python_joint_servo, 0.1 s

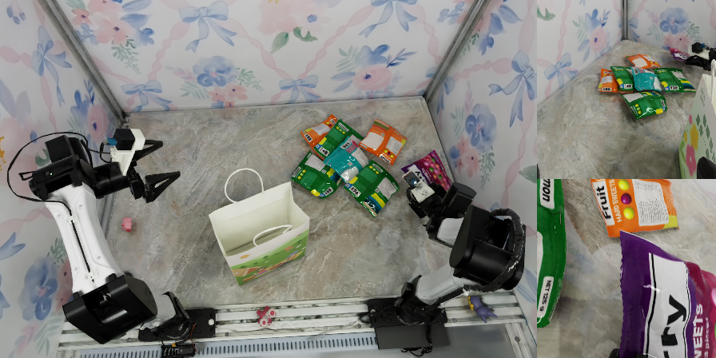R joints -29 93 24 35 -26 -56, 350 -418 48, 85 2 -52, 35 -77 54, 10. L joints 25 82 89 -82 76 74, 295 265 365, 48 -84 -25, -87 -49 0, 92. Camera -103 46 970, 49 0 -87, -5 -100 -2
right.servo_j([-0.511, 1.628, 0.412, 0.604, -0.447, -0.978])
right.gripper.move(0.010)
left.servo_j([0.442, 1.425, 1.560, -1.433, 1.319, 1.291])
left.gripper.move(0.092)

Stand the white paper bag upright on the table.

right.servo_j([-0.500, 1.671, 0.431, 0.609, -0.408, -1.223])
right.gripper.move(0.007)
left.gripper.move(0.093)
